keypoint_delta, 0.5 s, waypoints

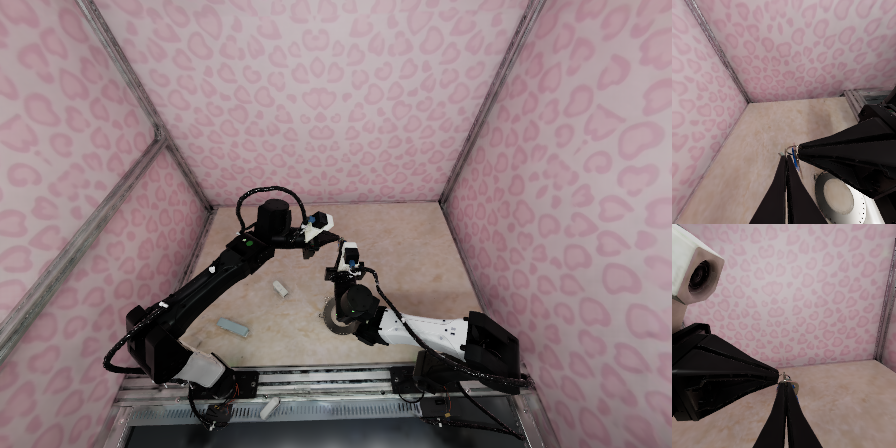R 11 566 384, -5 -14 99, 99 14 7, 2. L -12 559 408, 92 32 22, 16 20 -97, 1. Camera 888, -1 77 63, 100 1 0

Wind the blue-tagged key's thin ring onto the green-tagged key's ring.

R501502500503501500493501499 L500500499499498504501500495
